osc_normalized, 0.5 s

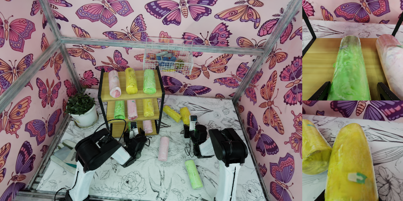R 487 -216 15, 91 19 -38, 20 -98 0, 43. L 401 117 43, 93 18 -31, 19 -98 -1, 67. Camera -102 2 882, 67 3 -75, 7 -100 3

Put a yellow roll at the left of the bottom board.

[-0.031, -0.011, 0.213, 0.001, 0.003, -0.011, 0.47, -0.350, 0.024, 0.132, 0.005, 0.048, -0.015, -0.53]
